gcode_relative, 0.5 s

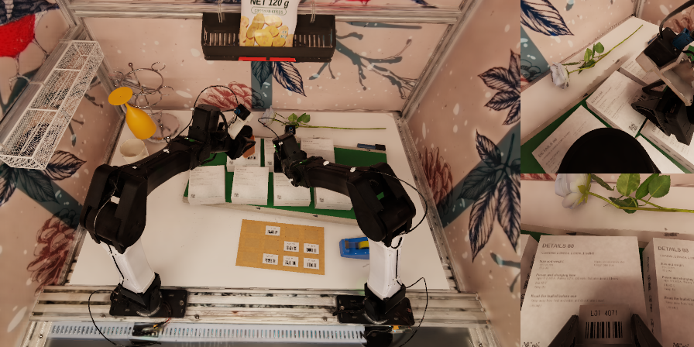R 461 -74 79, 73 3 -68, 5 -100 1, 46. L 450 59 184, 54 -65 -53, -76 -65 1, 43. Camera -128 10 886, 54 1 -84, 3 -100 1

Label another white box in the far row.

T1 G91 G1 X9.6 Y4.4 Z26.6 A2.2 B-3.7 C-0.2 S53.6
T2 G91 G1 X0.0 Y0.0 Z0.0 A0.0 B0.0 C0.0 S0.4
